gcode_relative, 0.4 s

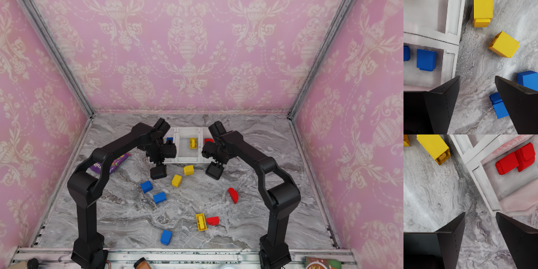R 369 -142 79, 25 8 -97, 86 -47 18, 46. L 353 109 71, 1 -13 -99, -98 -18 1, 52. Camera -121 -64 880, 63 0 -78, 1 -100 0

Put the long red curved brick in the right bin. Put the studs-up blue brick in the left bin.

T1 G91 G1 X-86.1 Y-42.4 Z-15.2 A2.0 B7.3 C-26.4 S47.0
T2 G91 G1 X-85.8 Y1.3 Z-16.5 A0.2 B-0.1 C9.3 S51.8
